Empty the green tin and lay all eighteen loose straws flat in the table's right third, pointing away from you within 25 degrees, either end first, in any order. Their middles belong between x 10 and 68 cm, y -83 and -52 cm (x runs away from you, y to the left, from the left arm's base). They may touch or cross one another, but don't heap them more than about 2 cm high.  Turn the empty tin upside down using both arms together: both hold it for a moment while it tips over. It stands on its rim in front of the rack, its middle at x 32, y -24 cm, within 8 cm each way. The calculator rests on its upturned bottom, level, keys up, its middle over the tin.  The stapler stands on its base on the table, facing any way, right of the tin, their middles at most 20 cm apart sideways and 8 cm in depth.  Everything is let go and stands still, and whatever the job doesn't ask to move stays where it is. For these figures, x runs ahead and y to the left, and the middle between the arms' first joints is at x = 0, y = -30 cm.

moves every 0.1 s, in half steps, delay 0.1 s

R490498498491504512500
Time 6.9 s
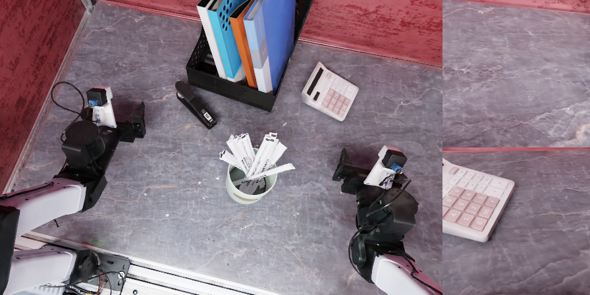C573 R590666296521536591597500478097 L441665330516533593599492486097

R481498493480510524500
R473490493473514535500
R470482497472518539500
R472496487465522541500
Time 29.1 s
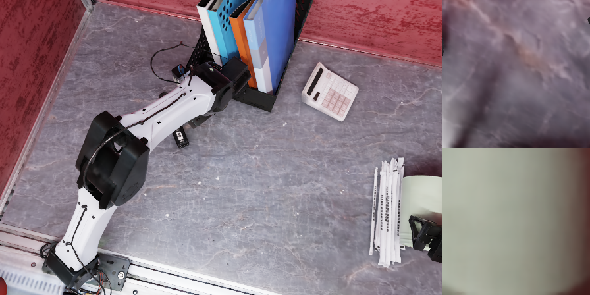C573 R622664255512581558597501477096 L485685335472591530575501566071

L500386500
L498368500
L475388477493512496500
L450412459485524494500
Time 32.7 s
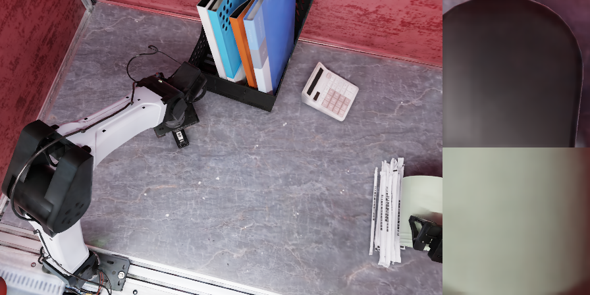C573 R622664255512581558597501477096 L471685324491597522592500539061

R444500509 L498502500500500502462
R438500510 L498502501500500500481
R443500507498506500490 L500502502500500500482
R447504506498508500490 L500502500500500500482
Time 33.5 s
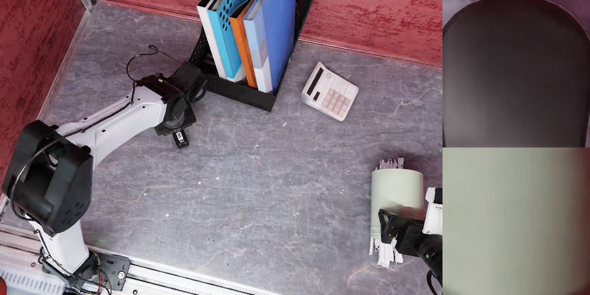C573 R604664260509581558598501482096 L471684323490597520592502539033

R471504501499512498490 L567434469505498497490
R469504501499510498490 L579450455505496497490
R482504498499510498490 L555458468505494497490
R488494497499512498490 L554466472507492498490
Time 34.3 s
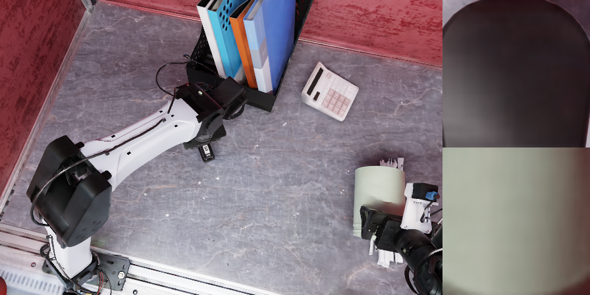C573 R594664261509582556598502481096 L491678311491598519593502536033

R501456506501508494490 L554474472506490499490
R496448509501508494490 L563474468508490500490
R501458506503508495490 L552474473508492500490
R501462502501508496490 L555472470508492500490
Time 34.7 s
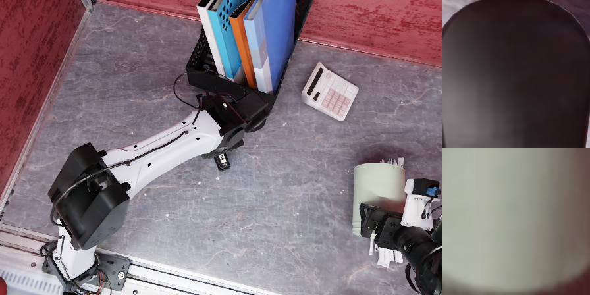C573 R593659262509583555598502480096 L501678305491598519593501536033

R500462500499508498490 L555472470506490499490
R495454503499506496490 L563472468508490502490
R499460506501506496490 L547474474508492502490
R502478500499506496490 L547474468506492501490
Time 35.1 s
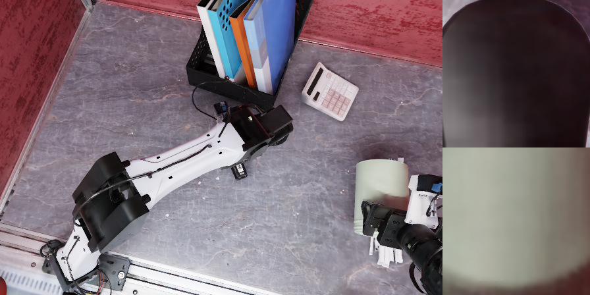C573 R591654263510583555598502480096 L511678300492598520593501536033

R507492498499508498490 L547474466505492503490
R506494499499506498490 L560474463506492501490
R508492502501506496490 L544474471506492501490
R509488504503506495490 L537484468505492503490
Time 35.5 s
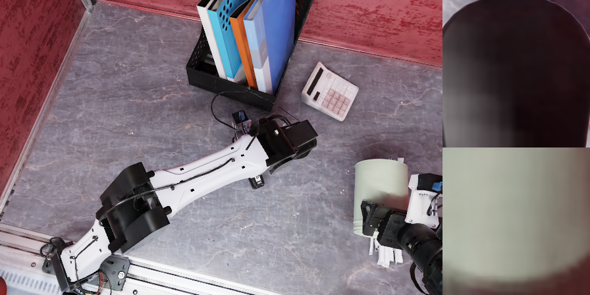C573 R591653263509584553598503480096 L522678294492598520593500536033

R507488504503504495490 L527492472505492505490
R505490503503504497490 L532496477505492503490
R503492503 L527496480505492503490
R501494502 L516486485506494501490
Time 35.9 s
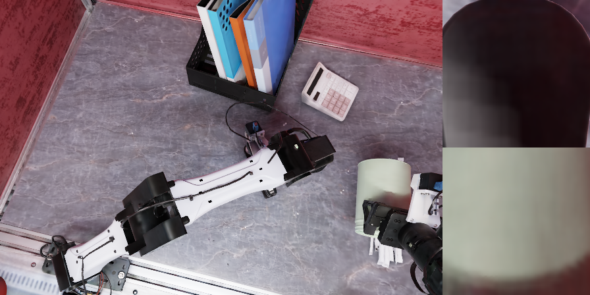C573 R591653263511584553597501477096 L529681289491598520593501537033

R501496502 L503488495506494501490
R500496502 L493490502506494501490
L493496504506494501490
L493498504506494501490
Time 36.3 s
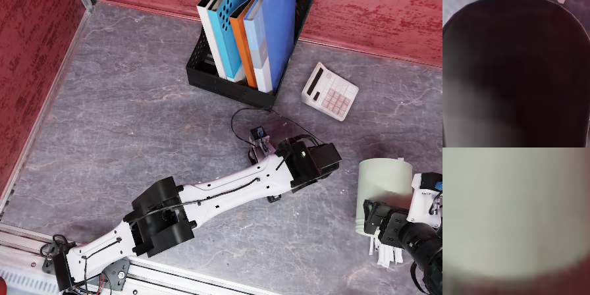C573 R592652263512584553597501477096 L530682287491598520593501538033

L496498507506496499490
L498498508506496499490
L498498508506496499490
L499498506506496499490
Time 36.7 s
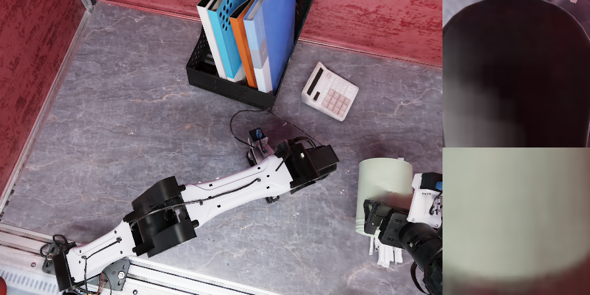C573 R592652263512584554597501477096 L530684287490597520593502538033

L499502506504496499490
L497500503
L497500503
L497500503
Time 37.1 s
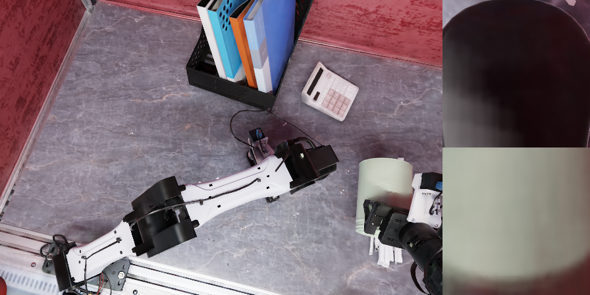C573 R591652263512584554597501477096 L530685287490597520593502538033

L497500503
L497500503
L497500503
L497500503
L497500503
L497496503504496499540
L497492503504496499540
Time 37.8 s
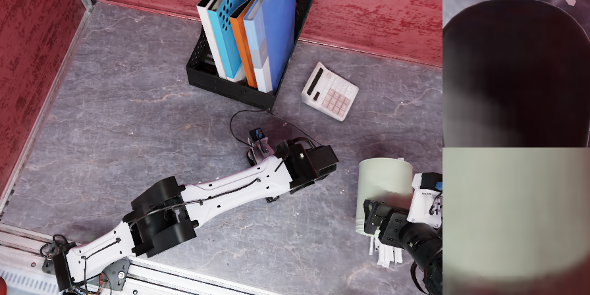C573 R591652263512583554597501477096 L530685287490597521593501538038

L497460503505496495540
L501424504508496492526
L501400504509496488520
L494374507506492477508
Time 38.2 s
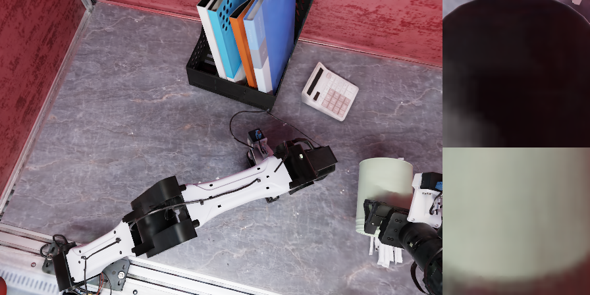C573 R592652263512583554597501477096 L530685287490597521592502538093

L486354509504488468500
L483372504501488471500
L475406508492484465500
L470442507485482459500
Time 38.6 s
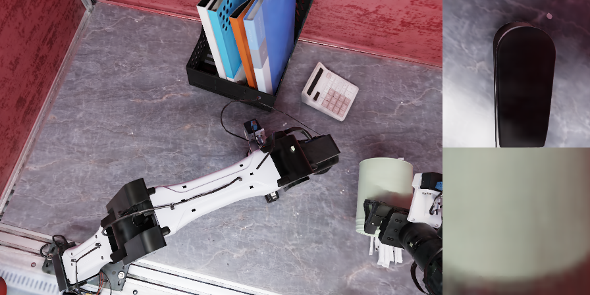C573 R592652263512583554597501477096 L529669288501598522591490540096

L460460505480482454500
L473446510483480444500
L490432514487482435500
L497428514488486431500
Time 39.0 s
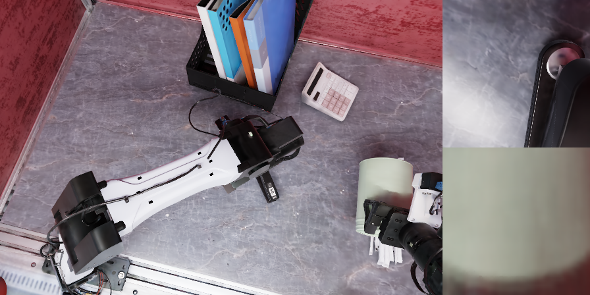C573 R592652263512583554597501477096 L518667289513598512585483550096

R472494512499494504490 L497434512491488434500
R445488522497488505490 L500438510494492439500
R429486528496484509490 L506440510497494444500
R426492525489486512490 L506440510499496446500
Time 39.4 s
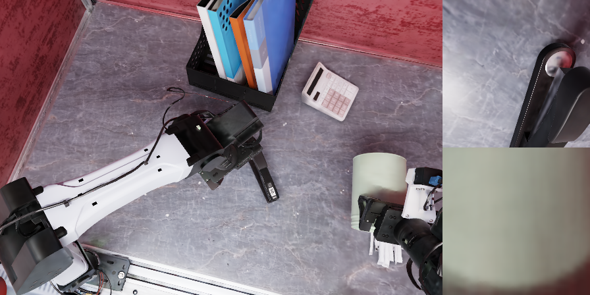C573 R586649266509582557599501483096 L512664290535593508575467558096

R427502520485488513490 L502438511499496446500
R426504517483490512490 L497438512500496449500
R426502517483490512490 L495434511502498447500
R428502518481490512490 L495432511505500446500
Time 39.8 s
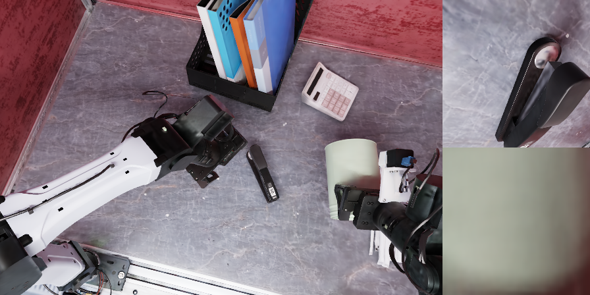C573 R573646272498583555600507495096 L508661291552585507565456562096

R430502518481490510490 L493432511506500448500
R428502516481490510490 L493432513509502447500
R426504515479490509490 L493430513511504447500
R428504516480490507490 L491430510513506447500
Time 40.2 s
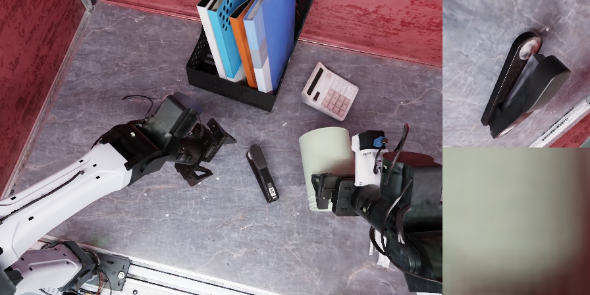C573 R560642278489585551599511503096 L503658293566574509554445563096

R428504518480488507490 L489426510515508448500
R426506515478488507490 L487424509517510446500
R429506514478488507490 L487424509521512447500
R425506513476486507490 L486424509525514448500
